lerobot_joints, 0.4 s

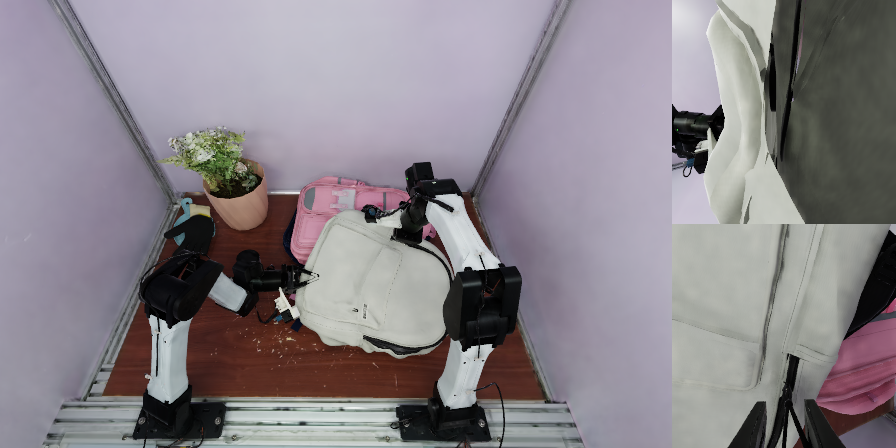R joints 8 107 103 -66 -8 -73, 420 -231 188, 30 17 -94, 95 -17 27, 24. L joints -23 123 45 70 63 115, 330 4 99, 7 -100 -5, 30 7 -95, 29. Camera -120 -71 876, 64 2 -77, 1 -100 -1
{"right_j1.pos": 7.8, "right_j2.pos": 107.2, "right_j3.pos": 102.9, "right_j4.pos": -66.4, "right_j5.pos": -7.6, "right_j6.pos": -73.4, "right_grip.pos": 28, "left_j1.pos": -23.3, "left_j2.pos": 123.0, "left_j3.pos": 45.2, "left_j4.pos": 70.2, "left_j5.pos": 63.1, "left_j6.pos": 115.0, "left_grip.pos": 34}

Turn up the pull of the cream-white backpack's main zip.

{"right_j1.pos": 7.9, "right_j2.pos": 108.2, "right_j3.pos": 102.5, "right_j4.pos": -65.2, "right_j5.pos": -8.6, "right_j6.pos": -74.0, "right_grip.pos": 28, "left_j1.pos": -23.3, "left_j2.pos": 123.0, "left_j3.pos": 45.2, "left_j4.pos": 70.2, "left_j5.pos": 63.1, "left_j6.pos": 114.7, "left_grip.pos": 0}
